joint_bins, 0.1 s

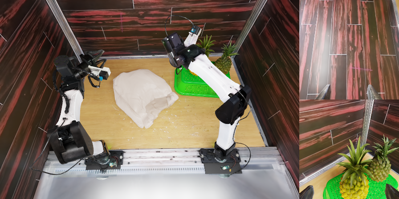R joints 37 108 116 -56 69 47, 437 -169 360, 75 -59 -28, -62 -78 -1, 89. L joints 17 74 58 15 57 90, 390 273 360, 75 -66 -2, -3 0 -100, 46. Camera -179 42 884, 52 2 -85, -1 -100 -3

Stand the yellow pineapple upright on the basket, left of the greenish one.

128 127 127 129 128 127 254 128 128 128 128 128 128 132
